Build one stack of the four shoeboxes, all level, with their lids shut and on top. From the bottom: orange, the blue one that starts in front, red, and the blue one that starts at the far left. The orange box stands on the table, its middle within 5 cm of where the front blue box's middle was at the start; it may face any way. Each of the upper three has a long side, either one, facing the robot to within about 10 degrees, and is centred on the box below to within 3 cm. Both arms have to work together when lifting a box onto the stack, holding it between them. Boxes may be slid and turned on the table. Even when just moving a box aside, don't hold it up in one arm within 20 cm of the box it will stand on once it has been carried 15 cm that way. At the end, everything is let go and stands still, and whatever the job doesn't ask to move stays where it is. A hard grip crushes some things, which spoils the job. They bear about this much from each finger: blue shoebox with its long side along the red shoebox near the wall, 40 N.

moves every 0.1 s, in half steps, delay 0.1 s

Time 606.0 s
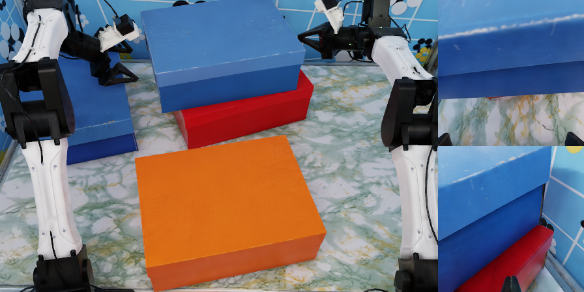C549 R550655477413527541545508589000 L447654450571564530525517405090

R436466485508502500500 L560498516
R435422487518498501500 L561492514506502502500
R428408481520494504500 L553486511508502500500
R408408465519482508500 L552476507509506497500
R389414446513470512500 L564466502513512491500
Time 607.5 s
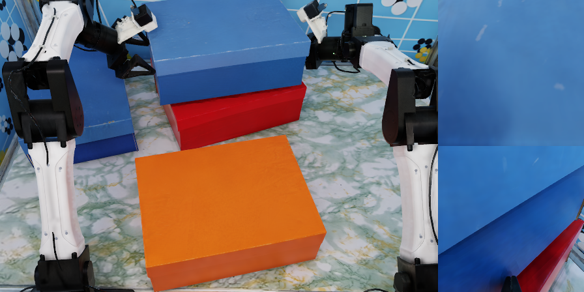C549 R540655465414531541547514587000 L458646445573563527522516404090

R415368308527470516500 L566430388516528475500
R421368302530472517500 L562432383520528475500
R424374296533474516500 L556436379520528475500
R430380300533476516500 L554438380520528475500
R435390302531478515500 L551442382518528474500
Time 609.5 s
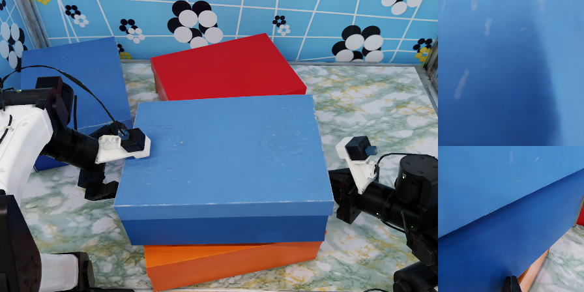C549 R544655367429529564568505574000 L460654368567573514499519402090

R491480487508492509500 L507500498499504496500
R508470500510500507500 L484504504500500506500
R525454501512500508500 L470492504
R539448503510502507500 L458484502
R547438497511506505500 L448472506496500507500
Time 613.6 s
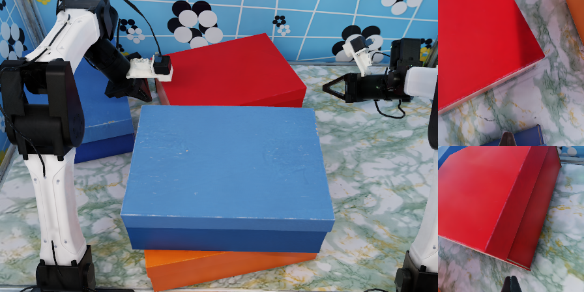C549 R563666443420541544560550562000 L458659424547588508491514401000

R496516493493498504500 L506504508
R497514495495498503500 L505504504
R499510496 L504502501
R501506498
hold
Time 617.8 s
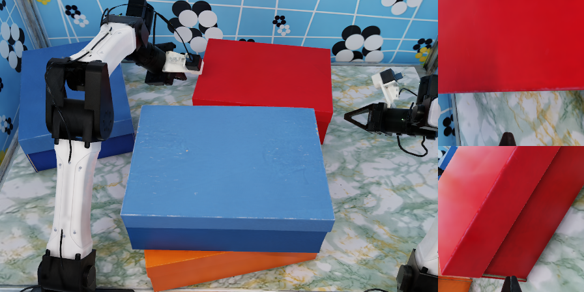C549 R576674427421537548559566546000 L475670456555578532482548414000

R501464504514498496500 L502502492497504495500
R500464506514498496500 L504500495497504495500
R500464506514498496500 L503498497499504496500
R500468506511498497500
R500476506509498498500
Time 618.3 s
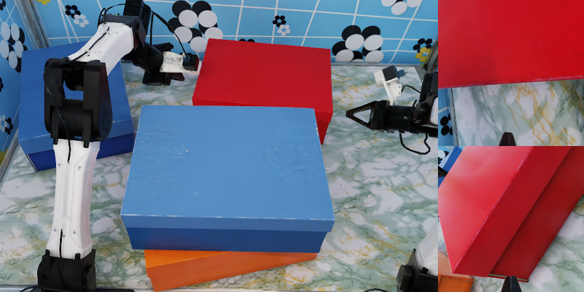C549 R576671427421536549559564548000 L475670455556577530482547413000

R501488504
hold
hold
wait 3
R503502503505496497540 L494498507493488494540
R508504507509494497540 L488496513487476488540
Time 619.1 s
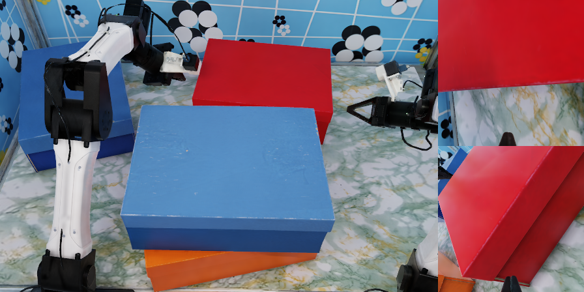C549 R576668428420535549559562551007 L475670455557577529481547414007

R512506510514490494540 L482492520480460482540
R516516509516486494540 L474488526476450476520
R518528509516486494540 L472484531473440471512
R519538508514484494525 L473482534472436469500
R515540506517484492509 L477482535470430466500
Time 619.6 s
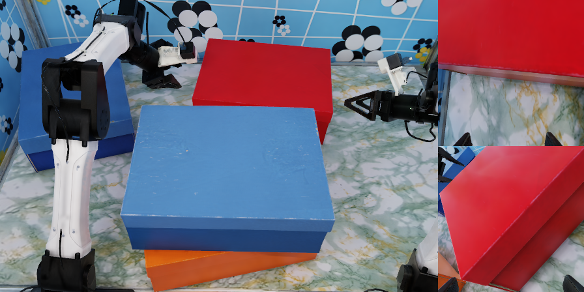C549 R578666431418532548558551564088 L472668458557575534512534407058

R514538510519482491500 L481482536469428464500
R513538512521482492500 L483480537470424462500
R513540514522482490500 L481472542471420462500
R509542511522482490500 L483472545471420462500
R507544510522482490500 L481466549474418461500
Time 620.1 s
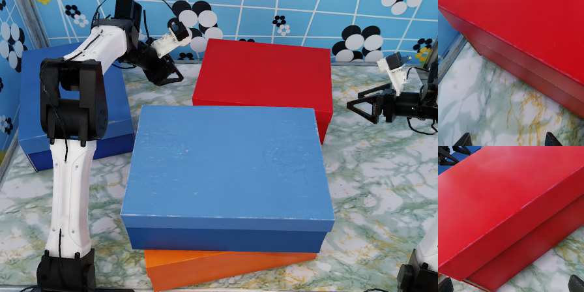C549 R580668435416531544553533578090 L471669463557571542554506416058

R505544512520482489500 L484468547474420461500
R505546512520482489500 L485474544473420459500
R503546511517484491500 L488482540471422458500
R499546510517484491500 L489490538471422458500
R499548510517484491500 L488500534468424459500
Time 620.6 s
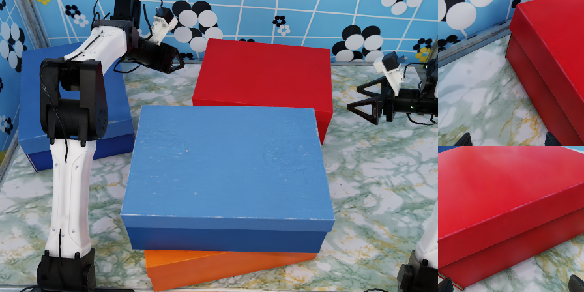C549 R581670439414531541547514587090 L469666469553568551581477446058

R497548512517482491500 L493512531468426459500
R497550512517482491500 L497526524466428461500
R495552509515482490500 L500538521464432460500
R491552508515482492500 L500550515461436462500
R490552507515482492500 L501552511461440462500
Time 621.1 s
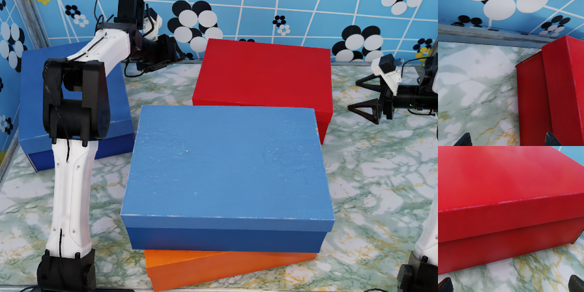C549 R583673445413532539538492592090 L469668472549568555585448490058

R486552504512484493500 L503550505463444464500
R485552502510484493500 L508544502465448465500
R485550502508486494500 L513540500466454465500
R489548503506486493500 L515536498468458466500
R489550501504488495500 L518534497470462466500
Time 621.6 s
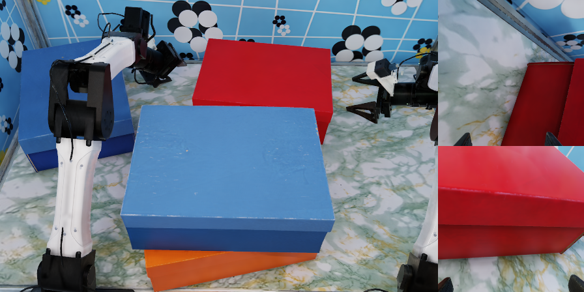C549 R583676449413532536529474592090 L470677471548570552568432528058

R490550499501490496500 L521532494470466466500
R489552495499492498500 L523528494474470467500
R487552494497492497500 L523526494476472468500
R488552497497492497500 L523524494477472470500
R488552499497492497500 L522522496479474471500
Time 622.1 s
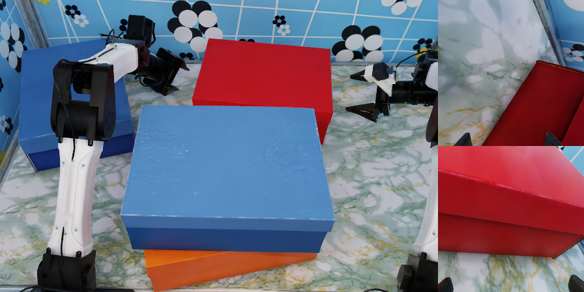C549 R582677451412533535521462590090 L474682469554569548544429554058

R488552497495492496500 L521522498483474472500
R489552495495492496500 L521520498485476473500
R489554495493494496500 L519520499486474475500
R492554493493494496500 L520510502488474476500
R492556493492494498500 L518504503494474477500
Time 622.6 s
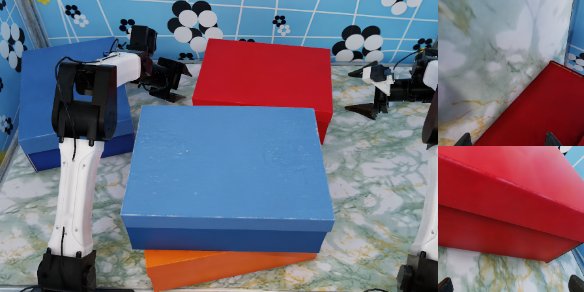C549 R582678453412533534517455588090 L476686467558567546526431568058

R491556495493494496500 L517500505496474478500
R490556491488496499500 L510490507503480484500
R489552488485496500500 L508482509505486491500
R491550487484498499500 L505482504505492497500
R491550487483500501500 L504484501504494499500
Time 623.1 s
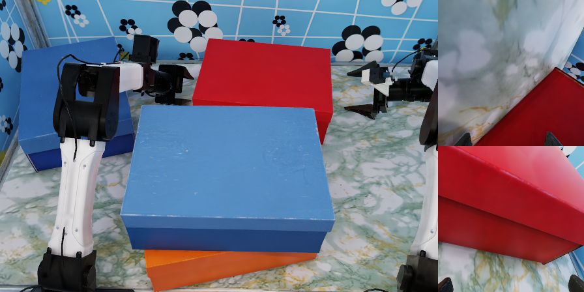C549 R582678454411533533513450586090 L478689467560563550510432573058

R492550485481500501500 L502484501504496501500
R492552485481500501500 L502484501506496502500
R491548487483500501500 L502484501506496502500
R495538490485500500500 L499484502
R496520493492500500500 L499484504
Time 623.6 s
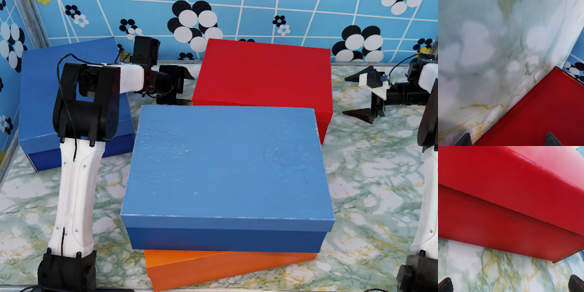C549 R581683453411534531513454588090 L479689467560562551509432573058

R499504496 L496484507
L494484507
R502496501 L496486505
R502492501 L496488505
R501492502 L497494503
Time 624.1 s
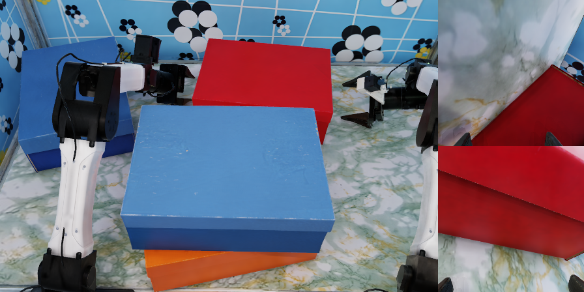C549 R581686452411535530513457590090 L479687467559562552509431572058

R501492502
R501492502
R501492502
R501494502
R501494502
R486492504 L507500498
R473490507 L512500495
R460494507 L512502495
R453492509 L512502495
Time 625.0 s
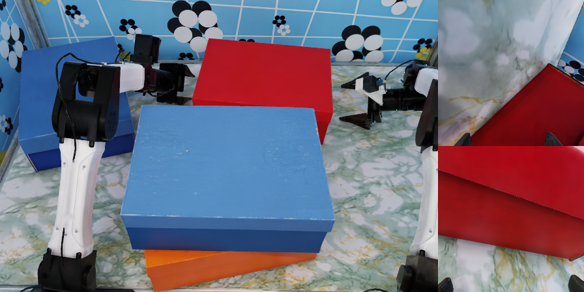C549 R579687452411535529514459590090 L479687467559561552509430571058

R452494513507500498500 L526502497
R456496516507500496500 L537502496
R458494515507500498500 L553498489499506498500
R457494512506496500500 L561498483497510495500
R449490504508492502500 L575492472497518491500
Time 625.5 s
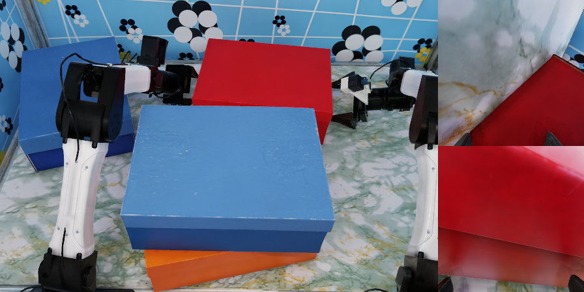C549 R570687452410534528513460591090 L485687466560561551510431571058

R442486498507488504500 L588486463498524485500
R434474491506486508500 L600472457499532481500
R424462488507482510500 L615460448500538477500
R420440487511480512500 L622432448503542476500
R416416488513480514500 L628406448506544473500
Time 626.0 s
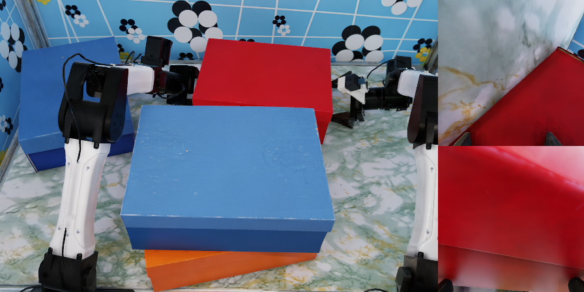C549 R569687453410534528513460591090 L486687465560561551510431572058

R417372486513480514500 L625364443505548470500
R417328484514480515500 L622324440504550466500
R417290478514478515500 L618286433504550466500
R415270471514478515500 L614266423504550464500
R414272454513478514500 L607268404502548465500
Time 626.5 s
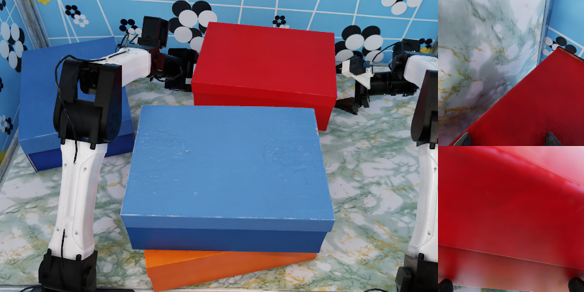C549 R569670453411534529513458590090 L486671467562560551510429570058

R410286436506478516500 L601286390497546468500
R409302419502476515500 L592306373492544471500
R408310408501476517500 L586318363490542472500
R406322387501476517500 L575332343489540474500
R407328370501476517500 L567340330490540472500
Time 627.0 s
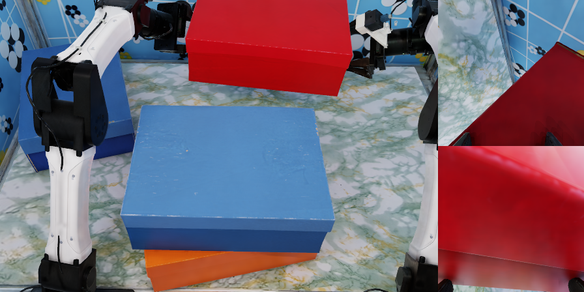C549 R567636446410534529512457589090 L484634457563557553509427567058

R407344354504476516500 L557360314491538472500
R406366345506476516500 L546386307491534472500
R408402337503476518500 L540422301489532474500
R414422339506478516500 L534442306489532474500
R417442342508478517500 L531462311489530474500
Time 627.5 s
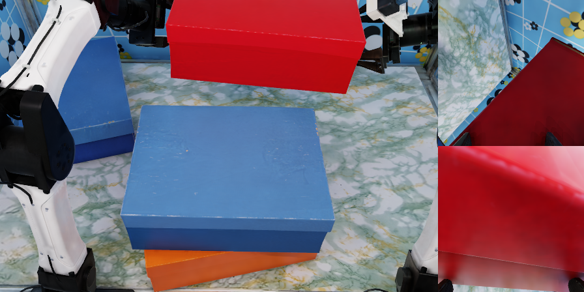C549 R560618422410535525510459591090 L477615431563556555508426566059

R423452344512478516500 L528472314489528474500
R426458347514478517500 L525478317491526472500
R429462350514478515500 L521480321493526473500
R431466351514480515500 L516484323493526475500
R435472352512480516500 L513488327491524474500
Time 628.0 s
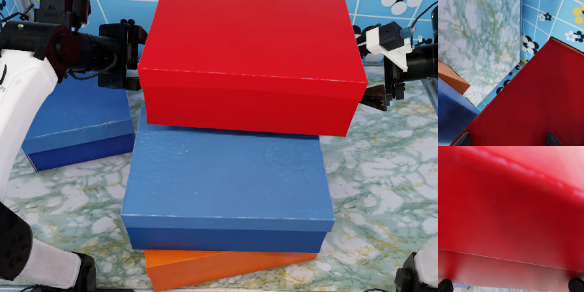C549 R552616393409535521506460591090 L468614398561555557505426567059

R440480357510480515500 L516498338491524474500
R445488369510480515500 L518504347489526474500
R455506399507482512500 L525516378489528474500
R462522422507484512500 L534526406491530474500
R473532457505486512500 L544532444491530474500
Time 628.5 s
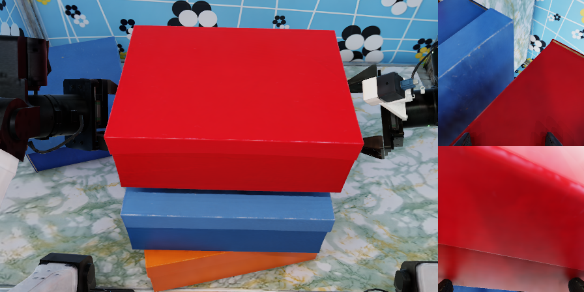C549 R545618368407533517502457590090 L461618370558555560501425567059

R477536479505488510500 L548534466493530475500
R483526493508490509500 L545522480494528477500
R485518500510492507500 L542514485494524479500
R494506507512498503500 L521504498497512489500
R502508513511502497500 L502508509499500498500
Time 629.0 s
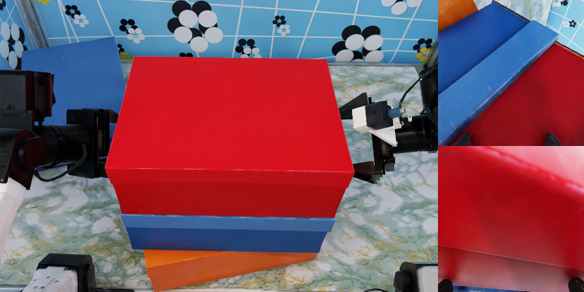C549 R544628365408535516501461592090 L460629367557558558501429570059

R514498510507502498500 L491498510
R524494511507502498500 L481492509
R531486509507502498500 L475488507
R532478503508500500500 L477486501494508498500
R540472499511506497500 L475478499493506504500
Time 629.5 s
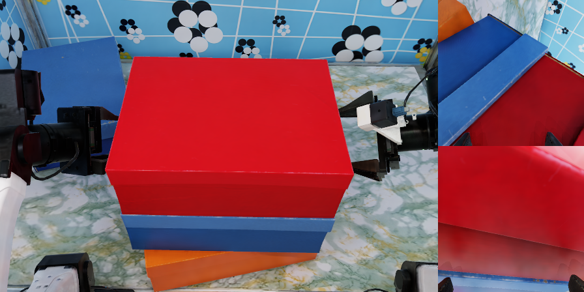C549 R548628367409537519503460592090 L455628369555557561498428569059

R549468502512514495500 L468472501491500508500
R535474500511510497500 L482478499492502506500
R518482497509504498500 L493492496493504502500
R502494494506498500500 L504506493490506499500
R501494498 L504506495490506497500
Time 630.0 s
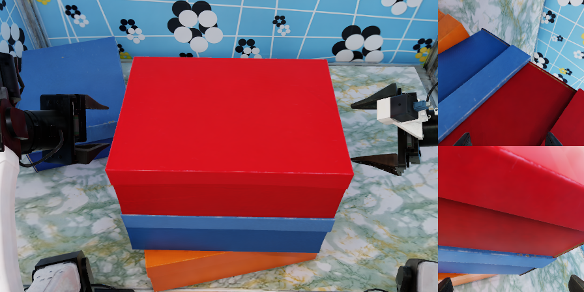C549 R554625368412538527508457590090 L450623370551559563500427569059

R500494500506498500500 L503504497492504498500
R500494500 L502502499492504498500
R500494500 L504500501495502496500
R499494502
R499494502
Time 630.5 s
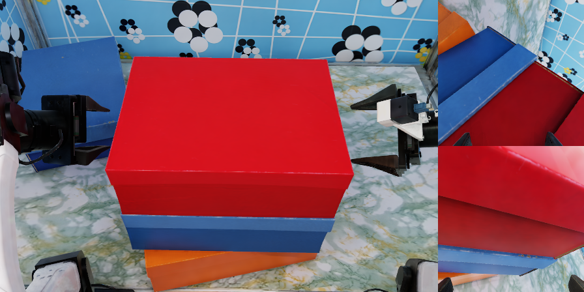C549 R554625367412539526507455589090 L451624369552561560500430571059

R499494502
R500496500
hold
hold
hold
L490506507499506510490
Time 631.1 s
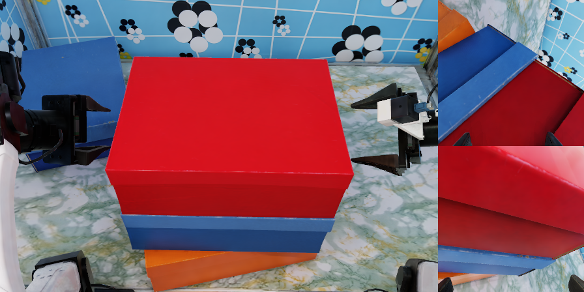C549 R554624367412538527507455589090 L451624369553561559500430571059

L480510513501514519490
L458522523502528536495
L443534529502540549500
L430544532503556561500
L422550531505568568500
